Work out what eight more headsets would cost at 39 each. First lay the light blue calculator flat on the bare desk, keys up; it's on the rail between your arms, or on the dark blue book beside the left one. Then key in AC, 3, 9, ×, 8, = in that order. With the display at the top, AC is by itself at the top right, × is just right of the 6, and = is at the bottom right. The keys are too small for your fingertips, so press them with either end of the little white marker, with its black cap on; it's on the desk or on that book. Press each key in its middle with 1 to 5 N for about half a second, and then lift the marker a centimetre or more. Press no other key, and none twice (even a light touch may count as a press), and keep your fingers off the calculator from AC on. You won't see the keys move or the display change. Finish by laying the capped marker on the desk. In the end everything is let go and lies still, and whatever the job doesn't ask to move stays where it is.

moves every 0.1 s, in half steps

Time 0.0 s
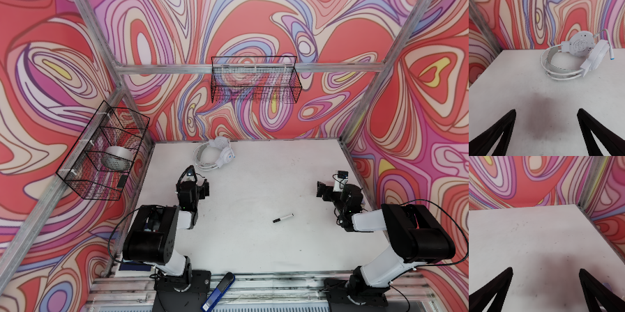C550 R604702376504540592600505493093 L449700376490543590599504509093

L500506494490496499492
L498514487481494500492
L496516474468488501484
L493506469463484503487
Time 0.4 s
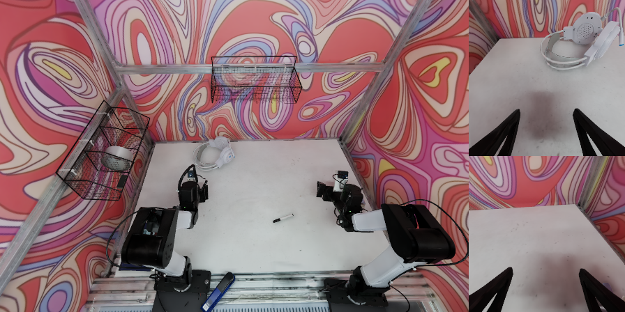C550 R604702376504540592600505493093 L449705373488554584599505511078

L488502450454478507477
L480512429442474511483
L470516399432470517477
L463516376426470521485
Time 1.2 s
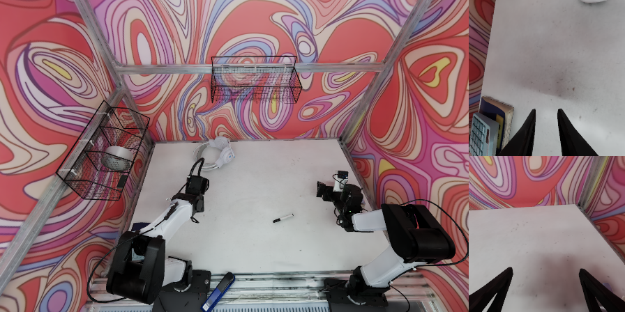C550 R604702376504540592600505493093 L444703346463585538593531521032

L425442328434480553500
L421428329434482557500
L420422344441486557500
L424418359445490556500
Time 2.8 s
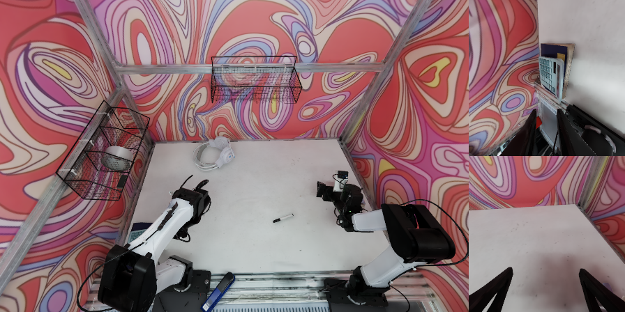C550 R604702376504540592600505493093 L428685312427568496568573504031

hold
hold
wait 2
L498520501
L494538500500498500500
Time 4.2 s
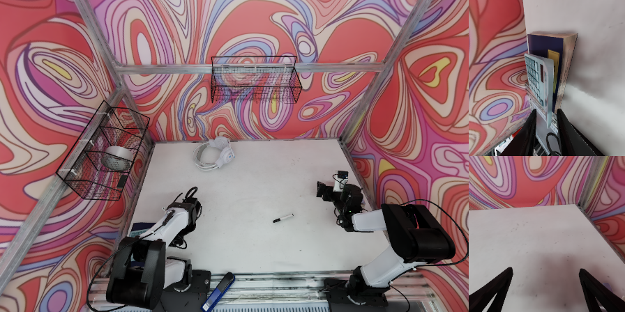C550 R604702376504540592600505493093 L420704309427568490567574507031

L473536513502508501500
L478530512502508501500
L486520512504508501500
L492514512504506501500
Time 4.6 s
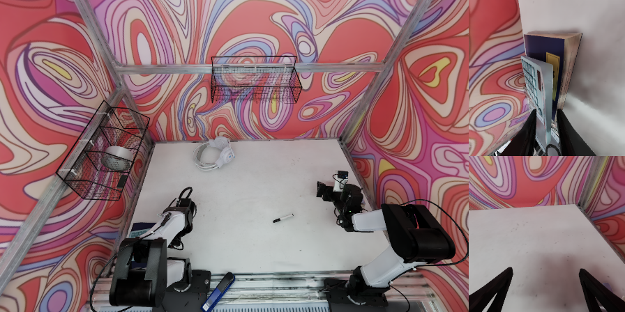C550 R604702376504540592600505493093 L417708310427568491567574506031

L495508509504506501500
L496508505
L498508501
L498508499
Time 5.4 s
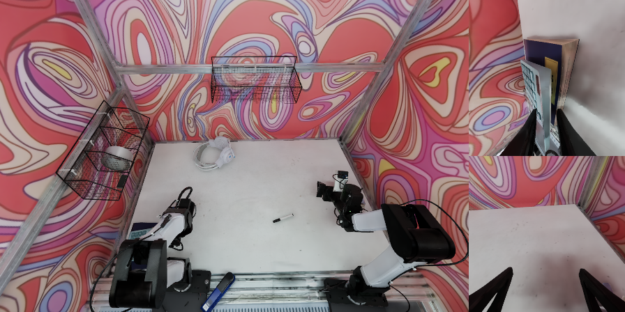C550 R604702376504540592600505493093 L417709311426567494567574506031

hold
hold
hold
L500500500500500500470
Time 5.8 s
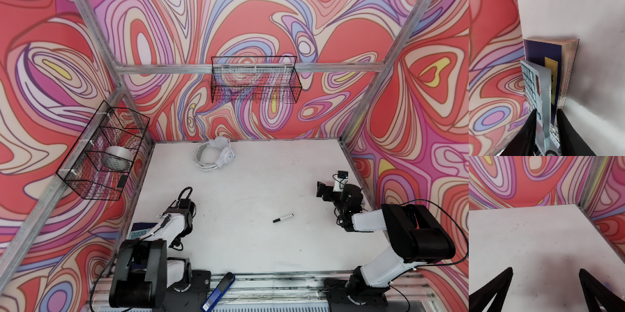C550 R604702376504540592600505493093 L417709311426567494567574506022

L500500500500500500470
L500500500500500500488
L500500500501500498489
L500500500501500498489
L500484500
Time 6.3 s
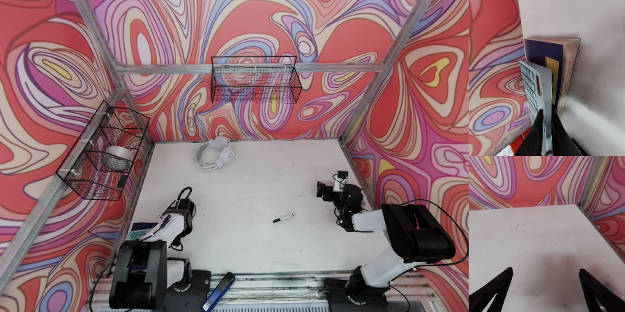C550 R604702376504540592600505493093 L416709311426567494567574506012

L502468501
L502448501
L501432502
L501430502
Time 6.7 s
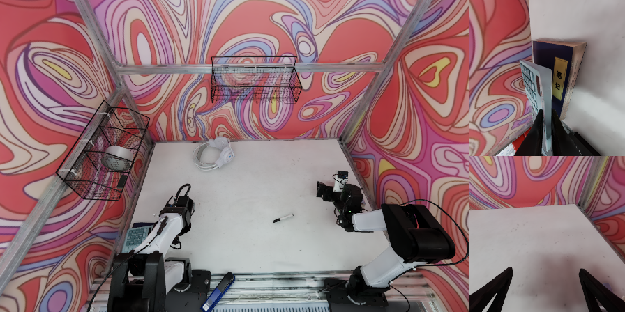C550 R604702376504540592600505493093 L416702311426568496567574508012

L501436496
L502458492492498500490
L502474494492498500490
L501486496
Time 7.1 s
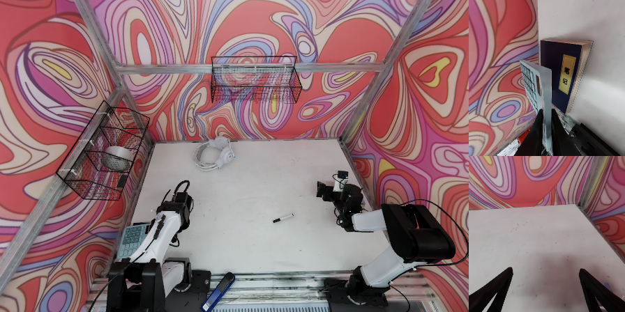C550 R604702376504540592600505493093 L416696310426567494567574506012

L502490501
L503490505
L502490507
L502492507
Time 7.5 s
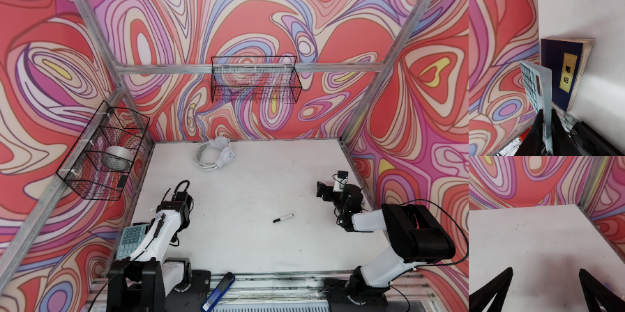C550 R604702376504540592600505493093 L416695310426567493567574506012

L501496502
hold
hold
hold
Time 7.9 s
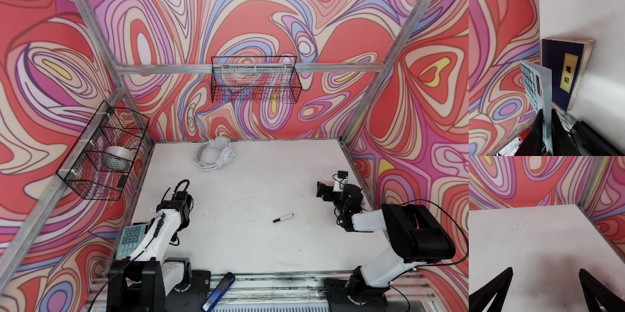C550 R604702376504540592600505493093 L416695310426567492567574506012

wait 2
L511492524500506500490
L519482548500512500490
L538472581502520501490
L550466595502524501490
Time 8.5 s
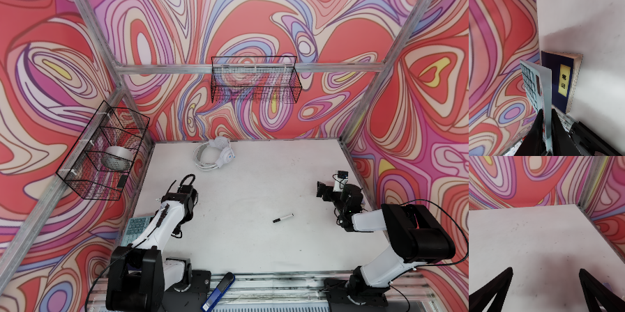C550 R604702376504540592600505493093 L420692320426567498567574501012

L569466609501528502490
L580466615499530502490
L595472613499532504490
L605478608499532504490
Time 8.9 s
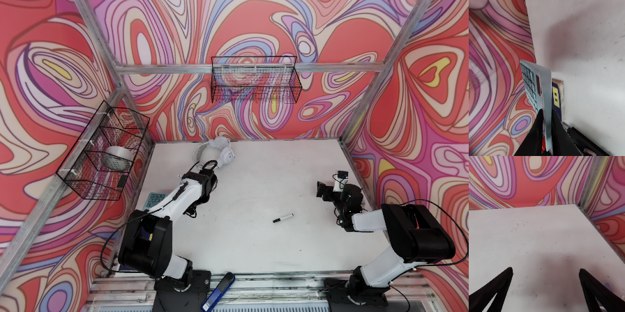C550 R604702376504540592600505493093 L435686340427567513566574489012

L615486594499532504490
L622492586498532506490
L630500574498530506490
L635506565500530506490
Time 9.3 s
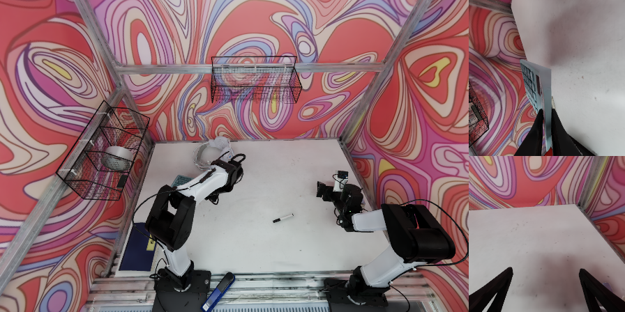C550 R604702376504540592600505493093 L458686356430567527562575477012

L639514551500530506490
L641518539500530508490
L643524525500530508490
L644528515501530509490
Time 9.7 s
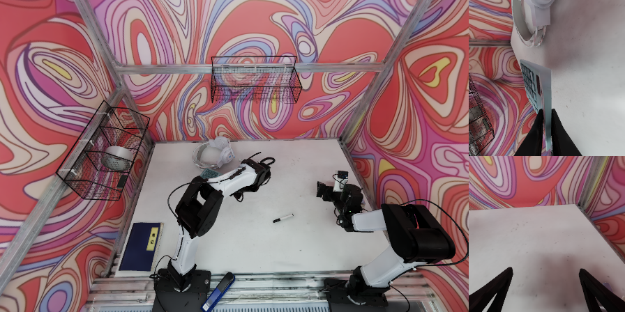C550 R604702376504540592600505493093 L484690364436566539557575466012

L644534500501530509490
L643536492501530509490
L636542481503530509490
L626546472503528509490
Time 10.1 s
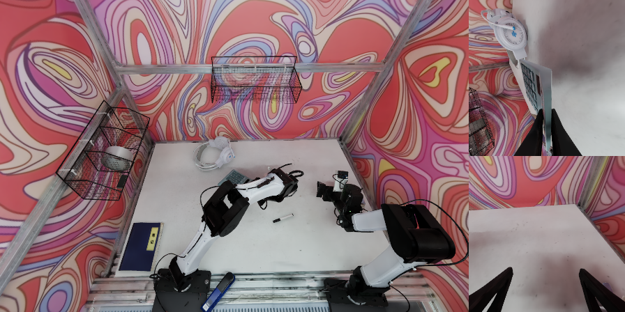C550 R604702376504540592600505493093 L511698362444565550549576457012

L601552470503524509490
L584554473503520509490
L549554484503512509490
L531552493506508508490
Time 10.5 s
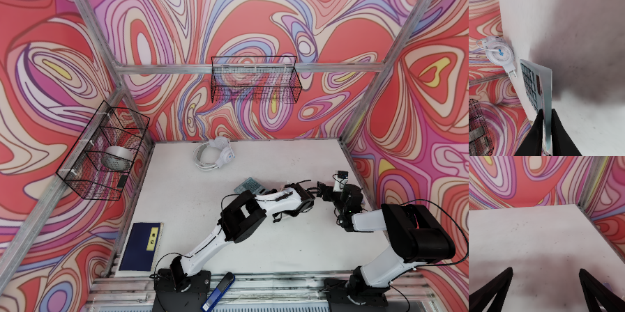C550 R604702376504540592600505493093 L525708357448565556542576451012

L513544500506504506490
L505536506507502504490
L500524508508502502490
L498520508508502502490
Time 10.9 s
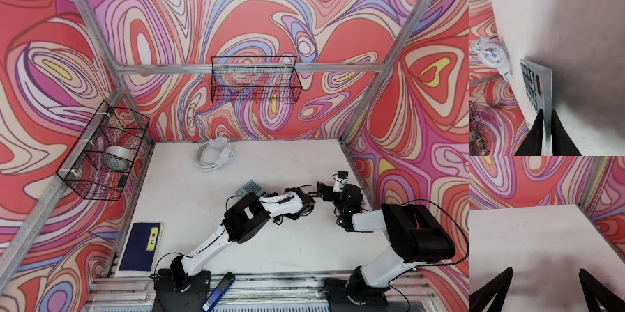C550 R604702376504540592600505493093 L527713357448565556543576452012

L494514506505502504490
L490512505504502507490
L489510503504502507490
L489508503503502509490
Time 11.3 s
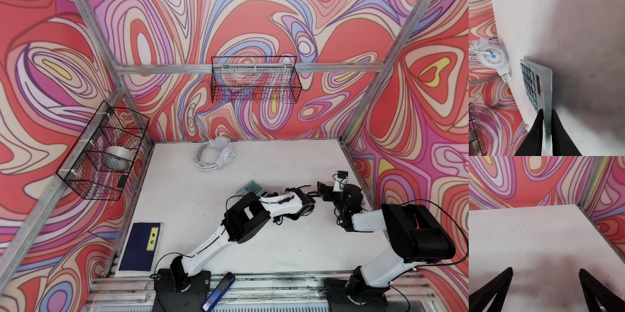C550 R604702376504540592600505493093 L527713357449565557544576452012

L489510503503502509490
L487508502503502509490
L489506503504502507490
L491504501503502505490
hold
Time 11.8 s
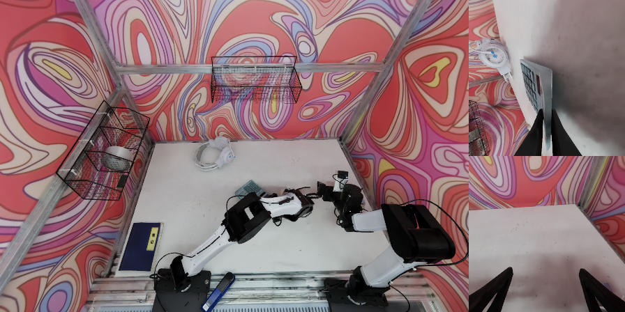C550 R604702376504540592600505493093 L526714357447562558541578453012

hold
hold
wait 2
L501500498498500499518
L501500498498500499518
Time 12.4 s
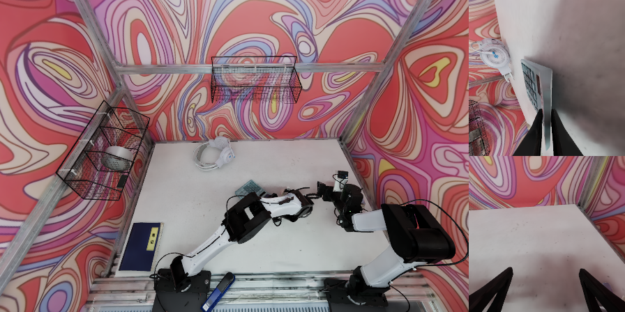C550 R604702376504540592600505493093 L526714357447561559541579454021

L501500498498500499515
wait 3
L504494495
L507490490
L514478481
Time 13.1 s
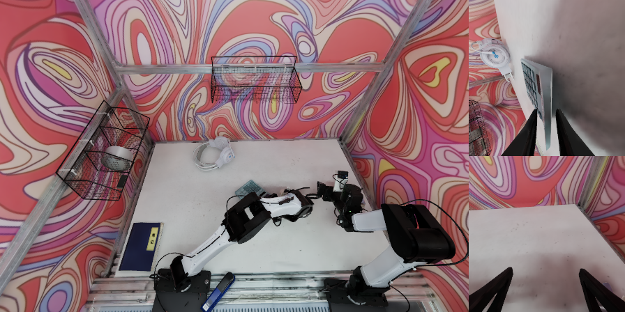C550 R604702376504540592600505493093 L525714357447561559540579453029

L524468476
L533448466502498492500
L533440460504498489500
L518432449496498484500
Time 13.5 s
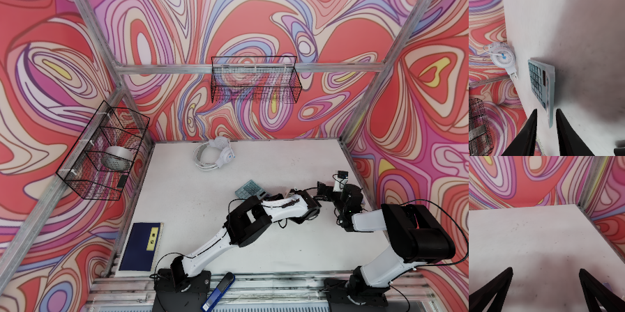C550 R604702376504540592600505493093 L530708353449561561540579454029

L508418446491496481500
L497402443480498471506
L490392438471500464506
L485412435455506461507
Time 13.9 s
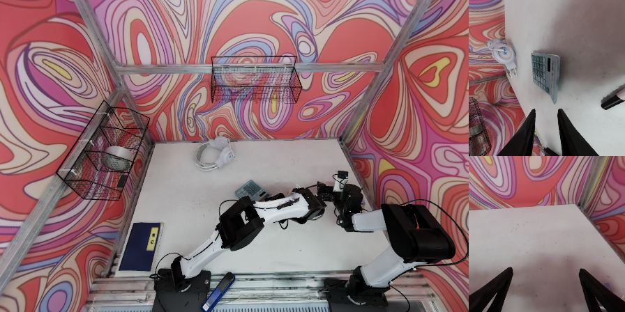C550 R604702376504540592600505493093 L530695346457571556548571448035

L490438432443514461505
L511478438435522459505
L530504449432528456500
L561528466436536451500
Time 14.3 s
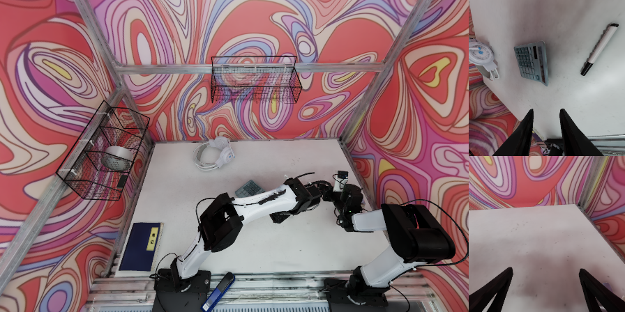C550 R604702376504540592600505493093 L528691338473589536552545427040

L585538474441542446500
L605540486451544443500
L613536493458542441500
L609534500466538446500
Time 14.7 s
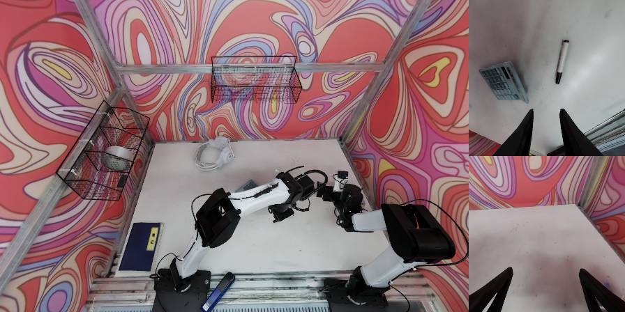C550 R604702376504540592600505493093 L538698337497599516544516412040

L601540504472534454500
L577534501481526467500
L557518499487518475500
L542498498494510479500
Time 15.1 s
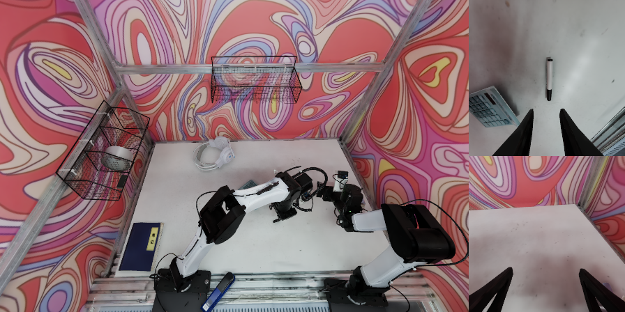C550 R604702376504540592600505493093 L544704338507599507536504407040

L535490500495506482500
L531492501496504484500
L527492502496504486500
L522492503497502489500
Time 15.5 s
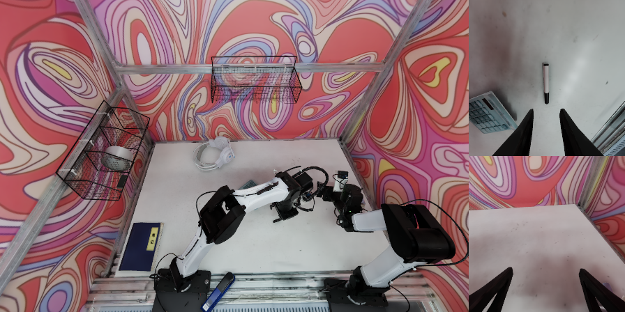C550 R604702376504540592600505493093 L546703337512599505534501406040

L518492503499500491500
L513494504
L510496503
hold
